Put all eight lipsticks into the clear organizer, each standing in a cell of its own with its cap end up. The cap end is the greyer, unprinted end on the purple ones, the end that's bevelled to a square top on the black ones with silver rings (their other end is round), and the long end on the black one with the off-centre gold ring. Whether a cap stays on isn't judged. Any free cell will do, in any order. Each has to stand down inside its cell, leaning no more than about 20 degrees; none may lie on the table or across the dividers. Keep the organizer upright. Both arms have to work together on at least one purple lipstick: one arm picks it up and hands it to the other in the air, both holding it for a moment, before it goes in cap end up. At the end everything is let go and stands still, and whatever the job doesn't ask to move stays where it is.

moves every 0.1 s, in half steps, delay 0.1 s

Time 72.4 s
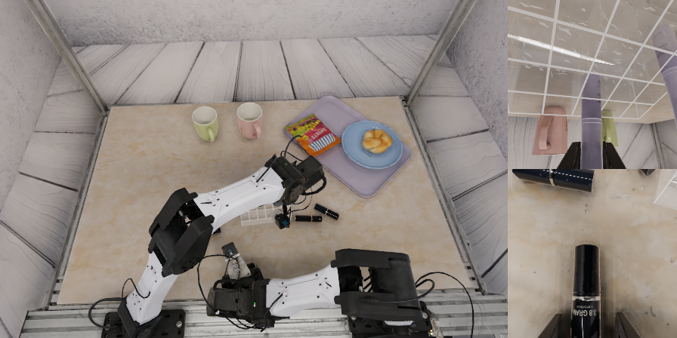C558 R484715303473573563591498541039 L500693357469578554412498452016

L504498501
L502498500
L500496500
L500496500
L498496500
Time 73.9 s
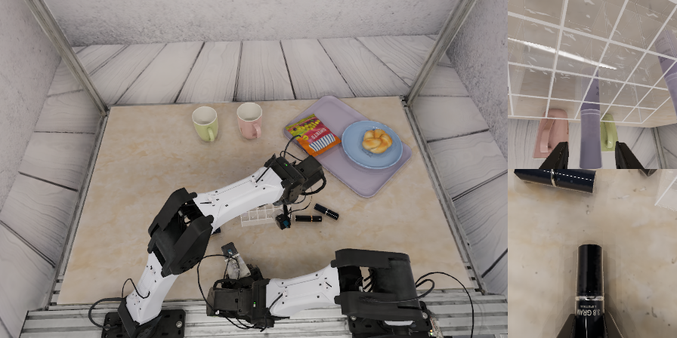C558 R484715303473573563591498542019 L501694356471580553412499452035

R500456500 L501458504
R502450500500492492490 L500436502
R504450499499484484490 L501416504
R510456500496476472490 L496434499495496497500
R516464499494468462490 L491458496488494492500
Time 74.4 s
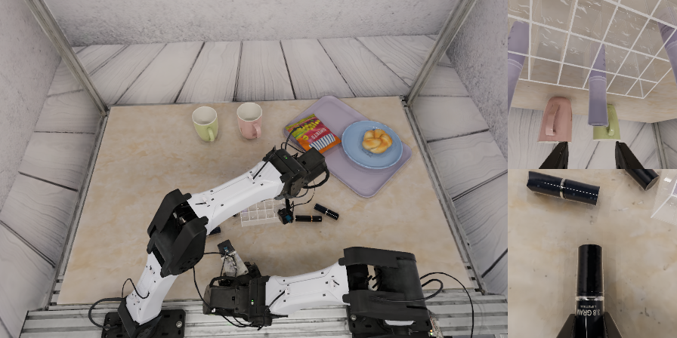C558 R483710303474574562590495544019 L502685358473579554412502452035

R524466497493464458490 L484486491479490490500
R530464496493462457490 L482500492474488485500
R534462495492460455490 L484502491473488481500
R536462496492460455490 L485508489473486477500
R540462498492460455490 L483510487474486475500
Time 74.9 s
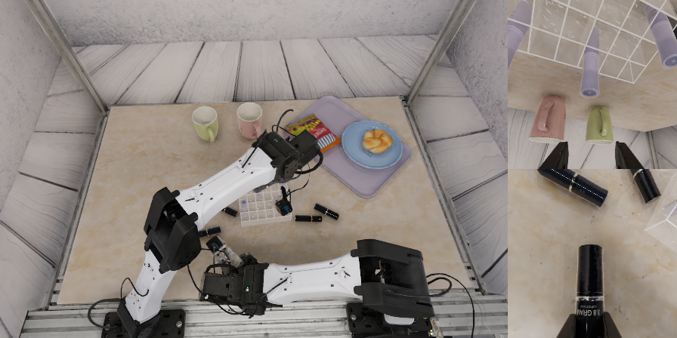C558 R485704304481581555576477560019 L498681358476586545415503447035

R545464499492460455490 L483506487476486472500
R547462500492460455490 L479506486476486472500
R549460502492458455490 L479512486476488472500
R552460505492458455490 L479520488474488473500
R555460509490458455490 L481524490474488473500
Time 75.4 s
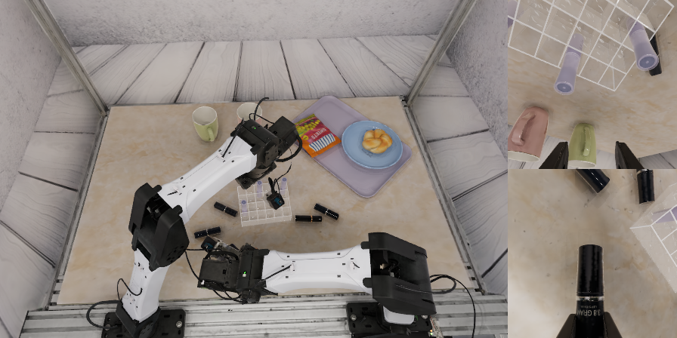C558 R491699306493587549553462576019 L492682357484594531421507439035

R556460515490460455490 L481524490475488470500
R557460519490460455490 L479526490475490470500
R558462521490458455490 L479524490475490470500
R558464524490458455490 L482522492477492470500
R557466529490458455490 L482526492477492470500
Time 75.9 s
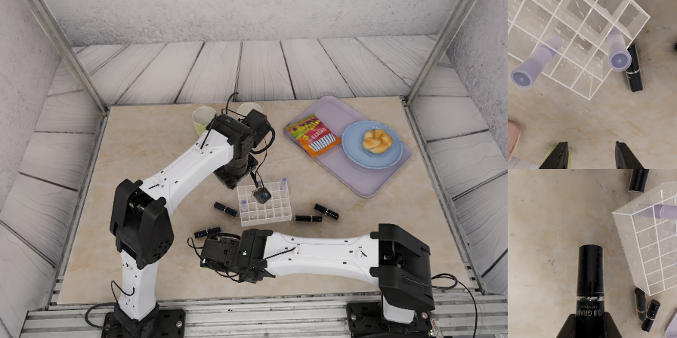C558 R499694311505589545525455586019 L483686356495599516429508430035

R556466533490458455490 L481528490477494468500
R557468537490458453490 L482528492477494468500
R557472539490458451490 L482526494477494468500
R556478543491458449490 L484526493477494468500
R555484548491456447490 L486526491477494468500
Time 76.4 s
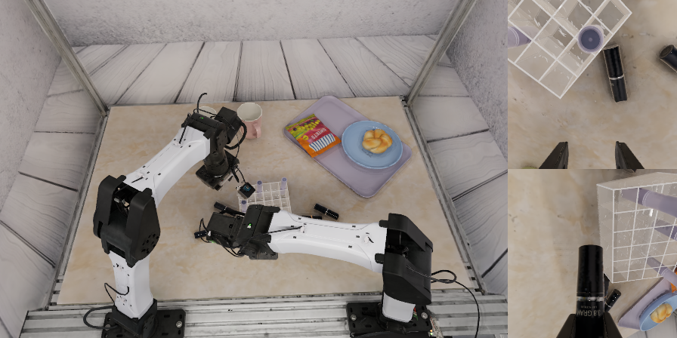C558 R506688320516589543497457590019 L474692355508600503436507423035

R553492548491456447490 L487526488477492468500
R554494550490456445490 L490526490477492468500
R549494549491456447490 L492526490477492468500
R547494547491456447490 L494528491476492466500
R542496544491458447490 L496532489475494467500
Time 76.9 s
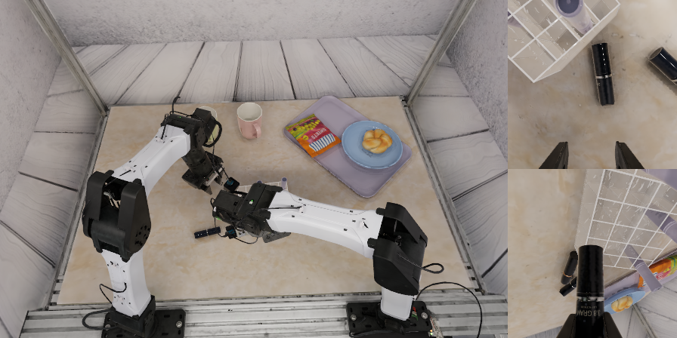C558 R513686331528584545466464587019 L468696355523597493444507418035

R538498537491460449490 L499534488473494469500
R530500526493468457490 L506534489476496474500
R529502520491470459490 L509538486475496477500
R526502517492472461490 L511538483473496477500
R524502517492474463490 L509536484475496479500
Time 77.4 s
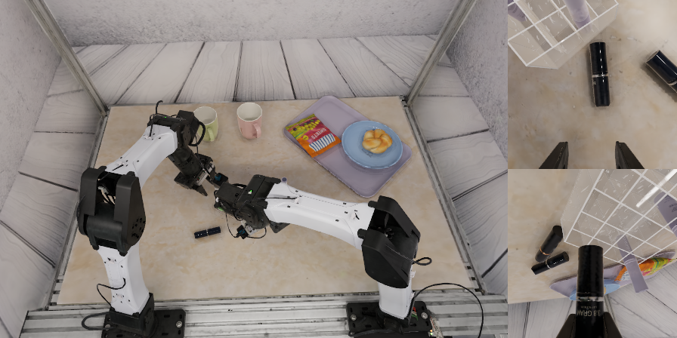C558 R517686338537578550444476579019 L465699355536592487449508414035

R523502512494480471490 L509532484476496483500
R521504510493478469490 L508530482475496481500
R521508510493476465490 L511530483473494477500
R520512508492476463490 L510530481473494477500
R517516505492476463490 L510530481473494479500
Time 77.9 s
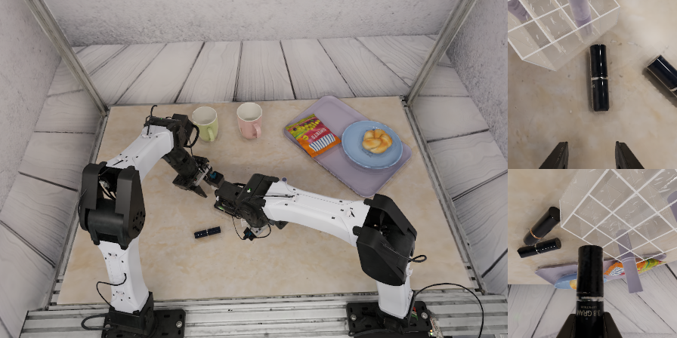C558 R519686341541574553432486572019 L464702355544588482452506412035

R517516503493478465490 L515524483473494479500
R518512498494484473490 L516520480476496483500
R518510496495488477490 L515518483479498486500
R517510494496492482490 L513514485483498489500
R517510492495494485490 L514512487484498491500
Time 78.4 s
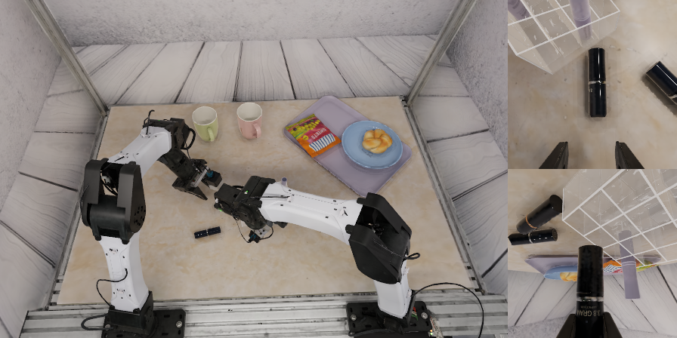C558 R519687342544570556425494566019 L464704354549584478455503411035

R517510492495496485490 L512512487486498491500
R515508493495496487490 L512512487486498491500
R515506493495496487490 L510512490486498493500
R513506493496498489490 L507506492491500496500
R509504494496498493490
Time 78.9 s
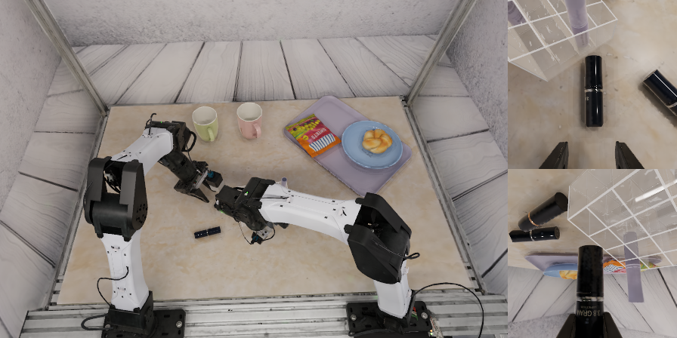C558 R521688342546569556424498565019 L465706352552581473455499411035

R503502495 L500494502
L501494504
hold
hold
hold
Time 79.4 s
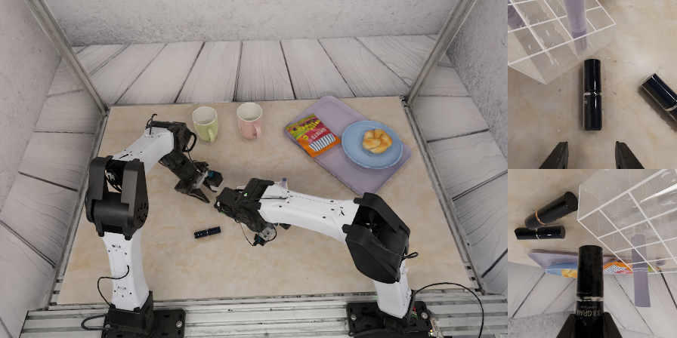C558 R522688341548568556423501564019 L466705352553580472455499411035

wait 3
R498502500 L498506498500498502506
R496508499498502502490 L497514497500498502506
R496512499 L503520495
R493516497497500505490 L507524492
R493518497 L510526492
R493520497 L511526494
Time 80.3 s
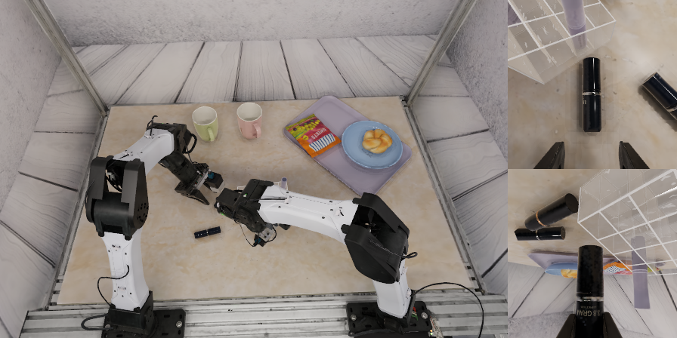C558 R521689341548568556423502564019 L465707352553580473455499411040

R493520497 L513526493
R492522500 L517524494
R492520500 L519524492
R492520500499502504490 L519524492
R493518504501502504490 L518524490
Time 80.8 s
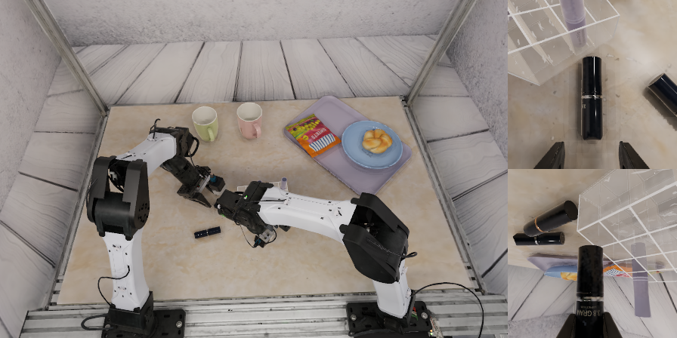C558 R521691341547568556423501564019 L467710351553581473456499410040

R493518506503502505490 L516524490
R493516506503502505490 L516522490
R493512508505502505490 L516522490
R493512508505502505490 L516522490
R495514507505502503490 L516522490
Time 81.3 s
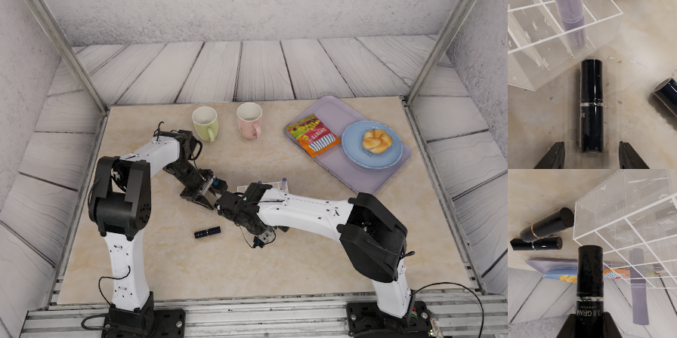C558 R521692342547568556423500564019 L468713350552581474456499410040

R497518507 L516520490
R497520505 L516520490
R497524503 L514520491
R498526500500502502490 L514518491
R498522498 L512518489
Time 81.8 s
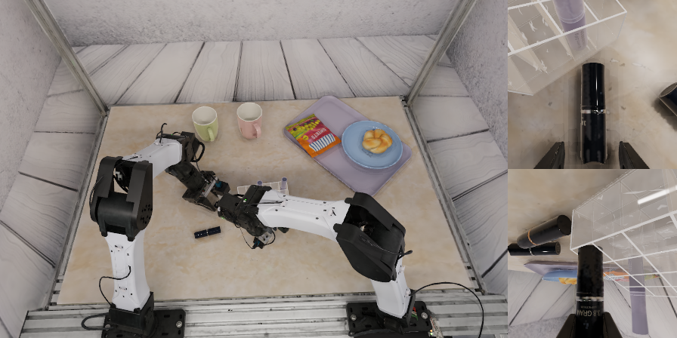C558 R521695342547568557423500564019 L469714350552581474456500410040

R496522501 L512516489
R496524501 L512516489
R496526501 L512516489
R496526501 L510516490
R496520501 L510516490
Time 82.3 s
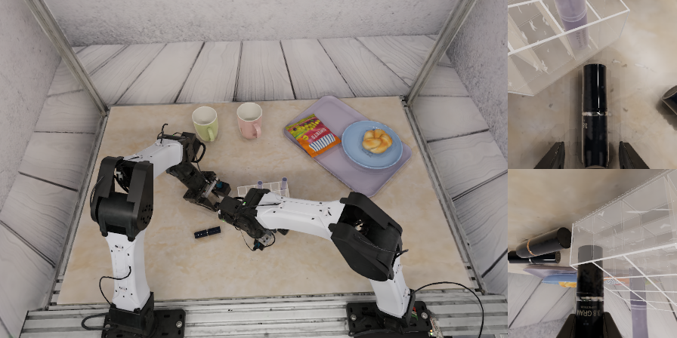C558 R521698342547568557423501564019 L470715350552581475456500410040

R496514501 L509512492
R496510501 L505508495
R496508501 L502504498
R496508501
R498508500
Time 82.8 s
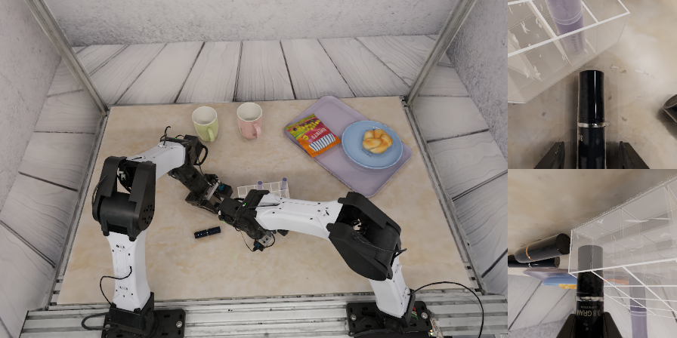C558 R521699342547568557423500564019 L471717349552581474456499410040

R498506500
hold
hold
hold
hold
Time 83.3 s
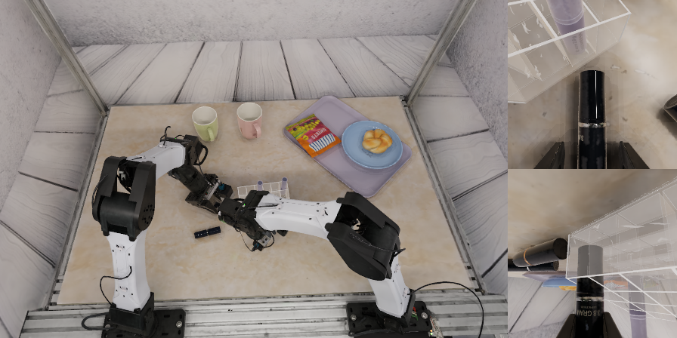C558 R521700342547568557423499564019 L471717349553581474456499410040

R500500498498500500516 L500500500500500500472
R500500498498500500516 L500500500500500500472
R500500498498500500513 L500500500500500500484
L500500500500500500493
L500500500500500500493
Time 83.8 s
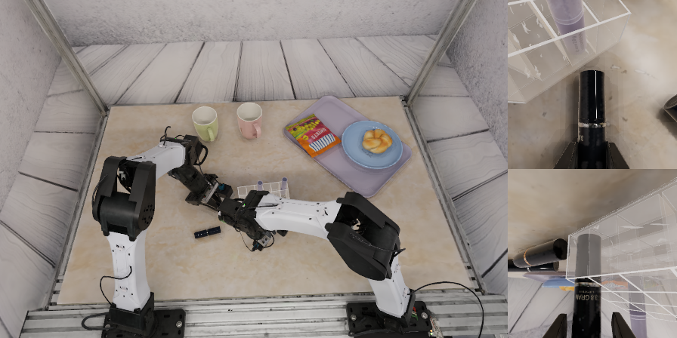C558 R521700342547568557423499564034 L471717349553581474456499410020

L500500500500500500493
hold
hold
R500478500
R500460500
R500434502
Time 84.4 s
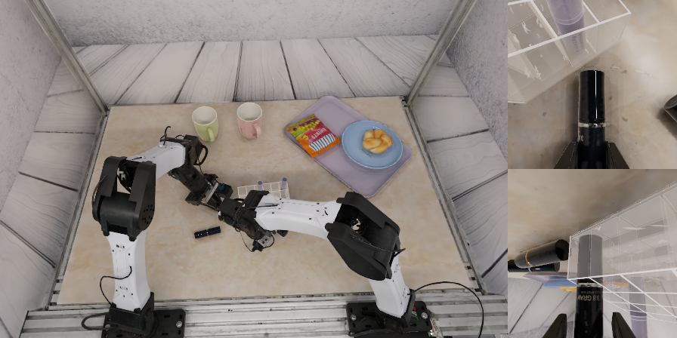C558 R521700342547568556424500564034 L471717349553581474456499410020

R500416502
R504426499499504513500 L500478500
R509440496497512523500 L500456500
R517454494495518536500 L500456500
R520462496495524542500 L501460504
